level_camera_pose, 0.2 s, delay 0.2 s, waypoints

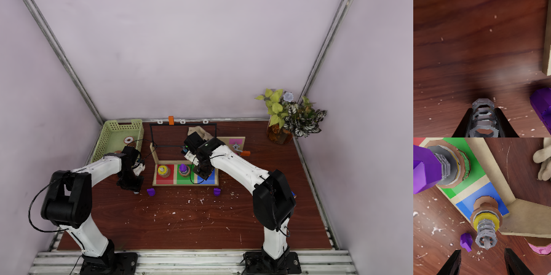R -10 755 443, -1 95 31, 56 -25 79, 49. L -340 872 406, -1 100 0, 98 1 -22, 25. Camera 900, -1 77 63, 100 1 0
R498689361499595531556475579049 L415718351499600500598501478025

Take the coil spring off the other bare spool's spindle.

R497694364499594533557473578050 L415718351499600500598500478000
